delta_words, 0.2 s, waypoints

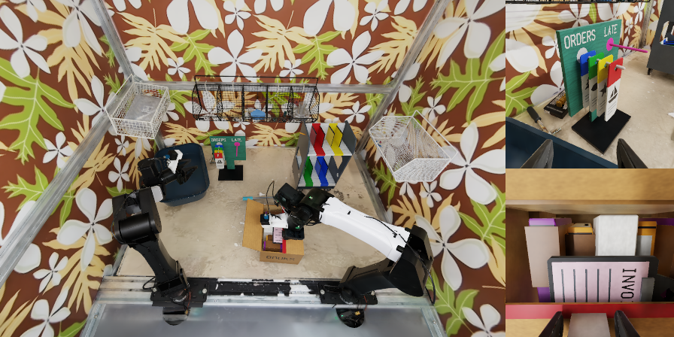R 128 738 299, -18 98 3, 8 -1 100, 40. L -265 700 592, 73 13 67, 68 1 -73, 50. Camera 880, 1 77 63, 100 -1 0

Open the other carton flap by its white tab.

R right 0 close 5 L open 1
